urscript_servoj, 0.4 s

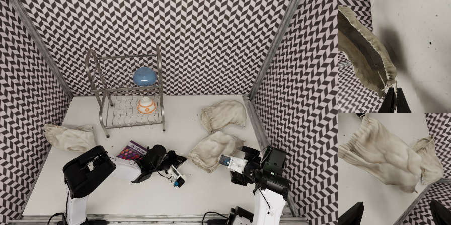R joints -27 42 42 -55 -30 -93, 214 -319 178, 67 21 -72, 74 -33 59, 95. L joints -53 115 50 38 12 98, 278 -116 56, 36 -82 -44, -17 41 -90, 2. Camera -112 -52 889, 63 0 -78, -1 -100 -1
servoj([-0.4779, 0.7308, 0.7315, -0.9538, -0.5248, -1.6267]) # right
rq_move(0) # right
servoj([-0.9262, 2.0064, 0.8784, 0.6595, 0.2060, 1.7069]) # left
rq_move(250) # left

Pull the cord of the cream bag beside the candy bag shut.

servoj([-0.4909, 0.6452, 0.6101, -0.9153, -0.5633, -1.8555]) # right
servoj([-0.9267, 1.9721, 0.8466, 0.6443, 0.2889, 1.7349]) # left
rq_move(255) # left
